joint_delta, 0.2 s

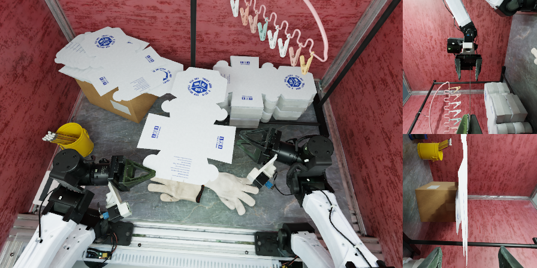R joints 5 54 27 34 -67 -86, 233 -125 287, 30 95 1, -4 0 100, 53. L joints -10 26 21 7 74 89, 119 115 279, 8 -100 0, 2 0 -100, 2. Camera -88 -23 853, 50 2 -86, 6 -100 1

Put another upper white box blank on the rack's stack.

R537514491500546498501 L500498496499499499498
